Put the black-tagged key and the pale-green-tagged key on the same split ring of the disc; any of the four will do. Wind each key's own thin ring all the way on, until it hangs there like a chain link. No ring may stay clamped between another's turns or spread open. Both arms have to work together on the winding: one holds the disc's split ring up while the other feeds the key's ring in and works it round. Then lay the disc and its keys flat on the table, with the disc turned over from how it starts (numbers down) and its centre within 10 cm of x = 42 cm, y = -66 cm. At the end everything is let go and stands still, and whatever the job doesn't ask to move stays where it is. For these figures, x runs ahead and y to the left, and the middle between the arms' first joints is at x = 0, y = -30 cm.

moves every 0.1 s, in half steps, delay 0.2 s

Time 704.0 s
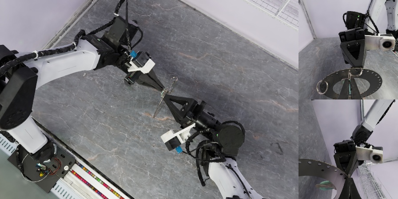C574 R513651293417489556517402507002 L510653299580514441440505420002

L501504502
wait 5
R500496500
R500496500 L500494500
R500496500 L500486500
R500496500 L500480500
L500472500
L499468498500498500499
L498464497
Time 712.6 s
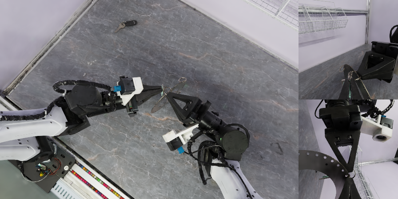C574 R514644293419484556517401496001 L509643296597499525525507403002

R490544503481496501499 L496482505504498492499
R490542503481496501499 L498482504504498492499
R488542501481494501499 L498482501504498492499
R488542501481494501499 L498480501504498492499
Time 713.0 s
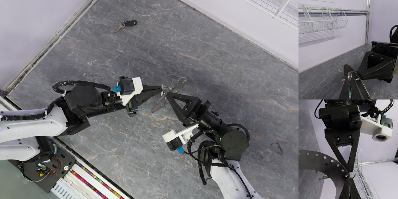C574 R514645293419484556517401496001 L509643296597499525525507404002

R488542501483494500499 L498480501504500492499
R488542501483494500499 L498480501504500492499
R488542501483494500499 L498480501504500492499
R488542501483494500499 L498480501504500492499
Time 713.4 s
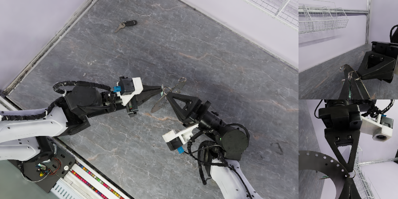C574 R514645293419484556517401496001 L509643296597499526526507404002

R488542501483494500499 L498480501504500492499
R488542501483494500499 L497476500505500489499
R488542501483494500499 L497472500507502485499
R488542501483494500499 L496468501509504481499
R488542501483494500499 L494464499509504479499
R488540501483494500499 L493460498509506476499
R487540499483494500499 L493454498509506476499
R487540499483494500499 L493450498511506475499
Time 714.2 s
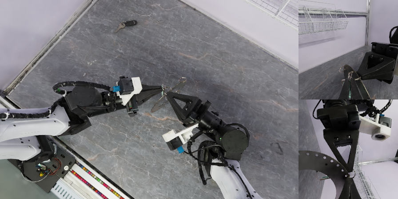C574 R514645293419484557517401496001 L509643297597496525525506403002

R487542499483494500499 L490446497513506473499
R487542499483494500499 L489448495513504473499
R486542498483492500499 L489448495512504476499
R486542498483492500499 L491446494512502479499
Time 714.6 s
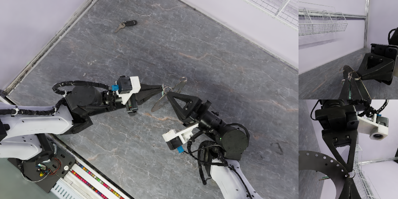C574 R514645293419484557517401496001 L509643297597493523523505403002

R486542498483492500499 L491448494513502481499
R487542499481492501499 L490448497513502481499
R487542499481492501499 L490448497513502481499
R487544499481492501499 L492450496513500481499
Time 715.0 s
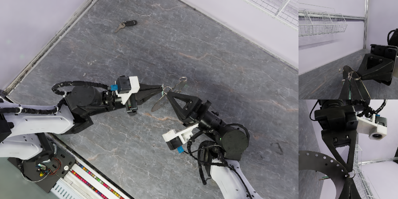C574 R514644293419484557517402495001 L509643297597491522523504403002

R487544499481492501499 L492450496511500482499
R487546499480492503499 L492452496511500482499
R487546499478492501499 L492454496511500482499
R487546499478492501499 L492454496511500482499
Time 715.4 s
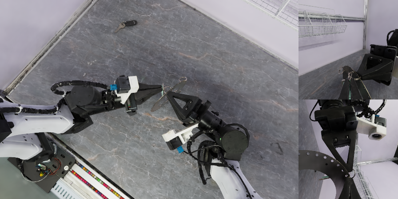C574 R514644293419483557517402494001 L509642297597490521522505403002

R487546499478492501499 L492454496511500482499
R487548499478492501499 L492454496511500482499
R487548499478492501499 L492454496510500483499
R487548499478492501499 L492454496510500483499
R487546499478492501499 L492454496510500483499
R487548499478492501499 L492456496510500483499
R487548499478492501499 L492456496510500483499
R487548499478492501499 L492456496510500483499
R487548499478492501499 L492456496510498483499
R487548499478492501499 L493458498511500485499
R487550499477494502499 L493458498511498485499
R490552500477494502499 L495462496511498485499
R490554500477494502499 L495462496509498486499
R490554500476494501499 L495464496509498486499
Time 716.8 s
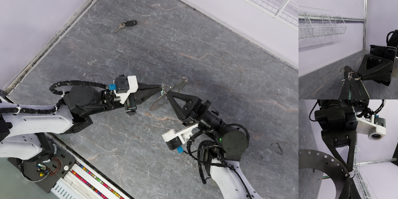C574 R514643293419482556516402493001 L509641297597489521522505403002

R490554500476494501499 L496464498509498486499
R490556500474494502499 L496466498509498486499
R488556501474494502499 L496466498509498486499
R490556500474494502499 L494466499509500486499
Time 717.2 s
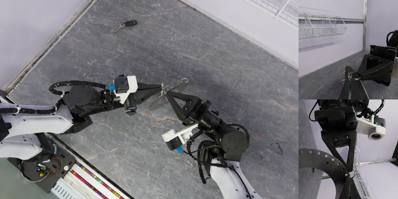C574 R514643293419482556516402492001 L509641297597489521522505403002

R490556500474492502499 L494466499509500486499
R490556500474492502499 L496466498509500486499
R488556501474492502499 L496466498509500486499
R490556500474494502499 L496464498509500486499
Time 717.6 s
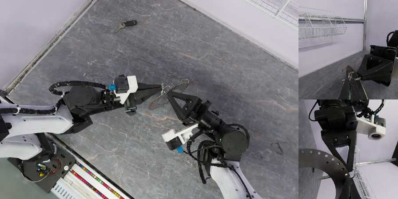C574 R514643293419482556516402492001 L509641297597489521522505403001

R490556500474494502499 L494464499509500486499
R490556500474492502499 L500466500509500486499
R490556500474492502499 L505466504509500486499
R488556501474492502499 L510468507509500486499
R488556501474492502499 L514468509509500486499
R486558498474490502499 L505468504509500486499
R481558494476488501499 L496470498509500486499
R478558494476486501499 L488470494508500487499
R477558492476486501499 L484470492508500487499
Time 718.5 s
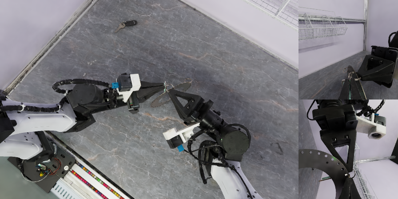C574 R515643294421482559517402492001 L510641298597489521522505403001

R477558492476486501499 L489470495508500487499
R477558492476486501499 L494470499508500487499
R477558492476486501499 L494470499508500487499
R477558492476486501499 L498470501508500487499
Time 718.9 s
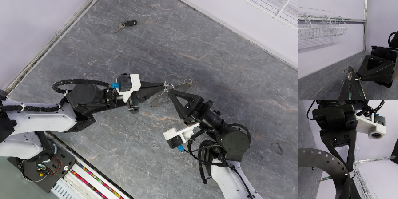C574 R515643294421482559517402492001 L510641298597489521522505403001

R478558494476486501499 L504470505508500487499
R477558492476486501499 L504470505508500487499
R477558492476486501499 L504470505508500487499
R477558492476486501499 L502470503508500487499
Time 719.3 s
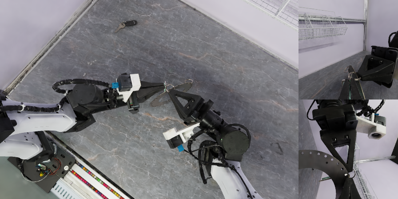C574 R516643294421482559517402492001 L511641298597488521522505403001

R476558491476486501499 L500472503508500487499
R476558491474484499499 L498472501508500487499
R472558488474484499499 L497472500508500487499
R472558488474482499499 L494472499508500487499
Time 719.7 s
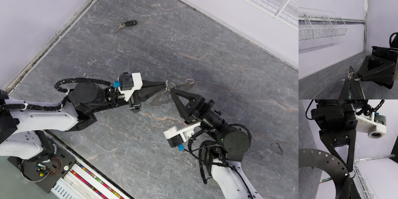C574 R516642295422481560518402492001 L512641298597488521522505403001

R471558487477482499499 L493470498508500487499
R469556488477482499499 L493468498508500487499
R469556488477482499499 L493468498508500487499
R469556488477482499499 L493468498508500487499
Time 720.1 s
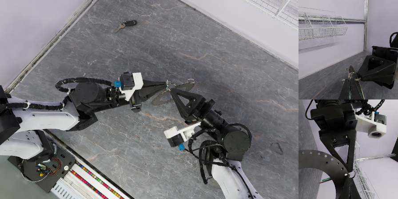C574 R517643295423482561518402493001 L512641299597488521522505403001

R469556488477482499499 L493468498508500487499
R469556488477482499499 L493468498508500487499
R469556488477482499499 L493468498508500487499
R471556487477482499499 L491480494509500489499
R471556487477482499499 L488492494507498490499
R469556488477482499499 L487502492507498490499
R468556486479482498499 L483512490507498492499
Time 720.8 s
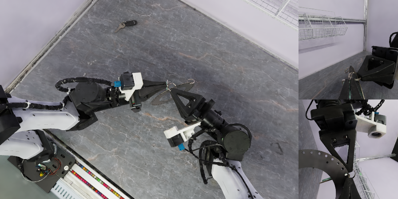C574 R517643295423482561518402493001 L512641299597488521522506403001

R469550485482482499499 L479518488507498492499
R473534483486484498499 L475514483509500491499
R475518483493486498499 L478496484512500486499
R478500484500488497499 L477486482513500483499
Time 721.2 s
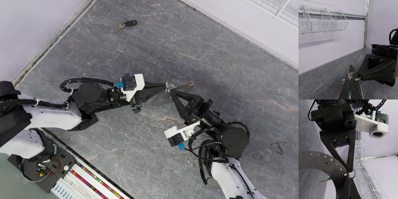C574 R517648296422485561518402500001 L512646299597492522522504403001

R479490485508490497499 L475482483514500482499
R481486487509490499499 L474484482514500482499
R482484489510492497499 L478482484514500482499
R486484491509494499499 L478486484514498482499
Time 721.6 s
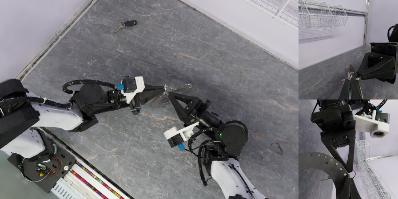C574 R516652295421490560519402508001 L511651299597494522522503402001

R487484492509496499499 L478488484513498488499
R490486493509496499499 L478488484513498488499
R491486494509496499499 L479488485512498489499
R492488496506496498499 L482490486510498490499
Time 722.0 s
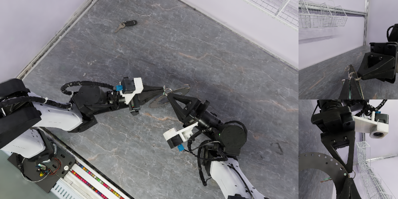C574 R515652294420489559518402508001 L510651298597493521522504402001

R495490496 L483492487510498490499
R500492500 L483492490510498490499
R503492500 L483492490509498491499
R504492502 L484490492509498491499
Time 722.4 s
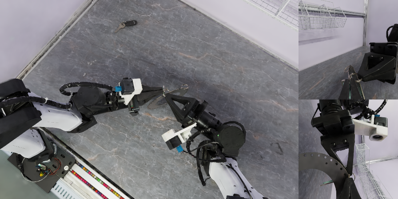C574 R514651294418489557518402506001 L510650298598493521521505402001

R506490505 L488488494509498491499
R510488507506506501499 L492484496507498490499
R511486509506508501499 L493482498506498491499
R511486509507508500499 L494480499506498491499
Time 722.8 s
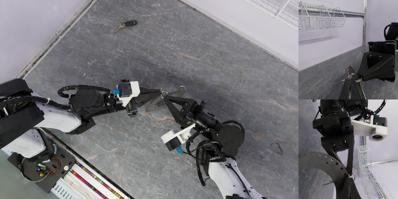C574 R512652293417490555517402508001 L509651297598492521521506402001

R511486509507508500499 L494480499506498491499
R511486509506508501499 L496480498504498492499
R511486509506508501499 L496480498504498492499
R511486509506508501499 L494480499504498492499
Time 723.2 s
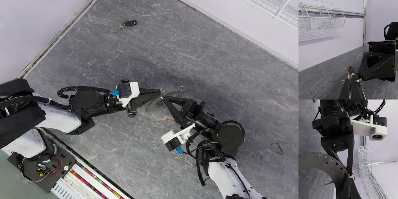C574 R512652293417490554517402509001 L509651297597492521522507403001

R511486509506508501499 L496480498504500492499
R510488507506506501499 L496480498504500492499
R509488506506506501499 L497480500504500492499
R509490506506506501499 L496482498504500492499
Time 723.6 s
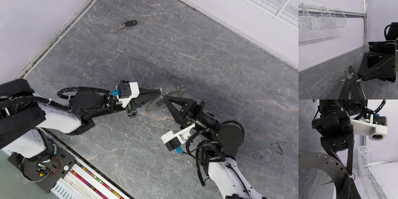C574 R512652293417490554517402508001 L509651297597491522522507403001

R509492506 L498484497504502492499
R508492504 L498486497504502495499
R507494502 L498486497504502495499
R505496504 L498488497504502495499
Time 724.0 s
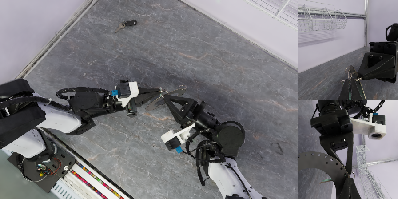C574 R513651293417489555517402506001 L508651297597490523523507403001

R504496502 L498488497504502495499
L498490497
L498488497
L499490496
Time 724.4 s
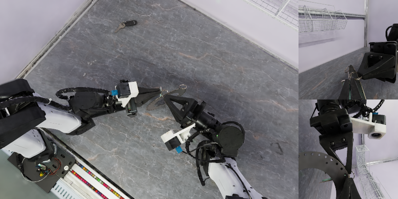C574 R513651293418489556517402505001 L508650297597490523523507403001

L498490497502502496514
L499490496502502496507
L499490496
L501492492
L501492492
L501494492
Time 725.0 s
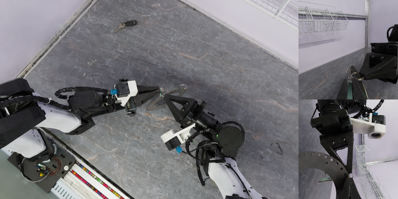C574 R513651293418489556517402505001 L508650298597489523524508403006

L501494492
L501494494
L500494497
L500494497
L500494497
L500494497
L500494497
L499494498
L499494498
L499496498
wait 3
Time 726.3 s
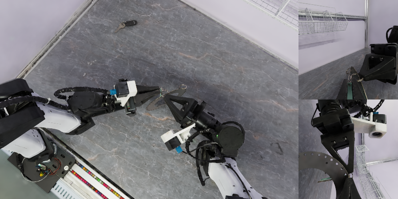C574 R513651293418489556517402505001 L508649298597488523524508403006

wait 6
L496498501
L492498499
L489498498
L486496498
L490490500501502509500
L492486503500504520500
L496498505494506536500
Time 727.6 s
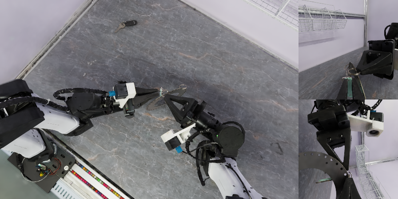C574 R513651293418488556517402505001 L507650296597489522523507403006

L510552510483508565500
L522602516473508584500
L522628516466508596500
L517628513466508602500
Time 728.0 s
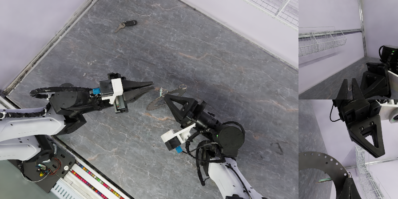C574 R513651293418488556517402505001 L504632295596480518521517404006

L509616509466508602500
L501608504467508604500
L493608500466508606500
L485606496466510609500
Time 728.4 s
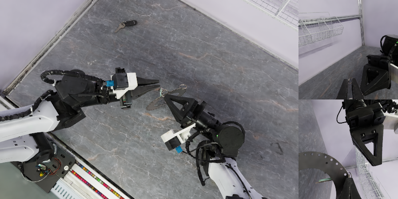C574 R513651293418488556517402505001 L507635297599500516516517403006

L479604491464510610500
L472600488465512612500
L465600483465512612500
L460608480466510602500
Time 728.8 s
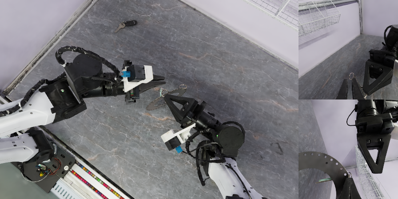C574 R513651293418488556517402505001 L511635299597520514511518402006

L454612474467508591500
L449612471470506577500
L445606469472504563500
L448600469473502554500
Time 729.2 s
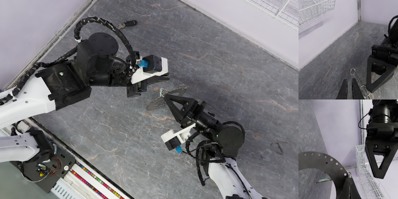C574 R513651293418488556517402505001 L512635302591541511505516401006

L453588473475500548500
L457578475476500542500
L459570475480500540500
L462566476480502537500
